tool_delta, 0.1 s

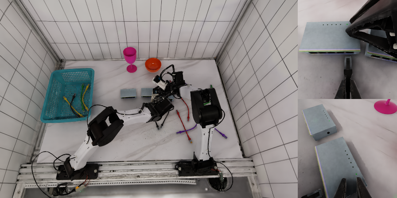R 55 878 546, -74 59 32, 39 -1 92, 15. L 42 892 455, -3 69 72, 100 3 1, 6. Camera 915, 1 88 48, 100 -1 0

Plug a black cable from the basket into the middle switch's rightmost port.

R488496502501495503501 L500502503499499500494
